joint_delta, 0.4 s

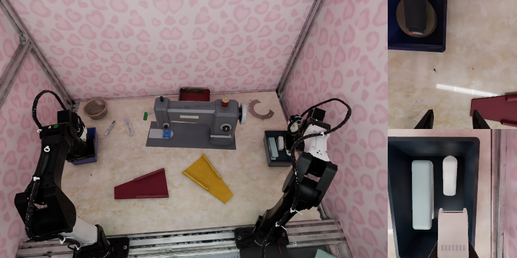R joints -32 101 78 -53 -7 -27, 330 -488 111, 26 -3 -96, -7 -100 1, 23. L joints 9 91 80 -68 0 -1, 319 352 165, 18 3 -98, 18 -98 0, 40. Camera -137 -36 998, 55 -4 -83, -7 -100 0

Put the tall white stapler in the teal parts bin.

R507524438578501513477 L500500500500500500499
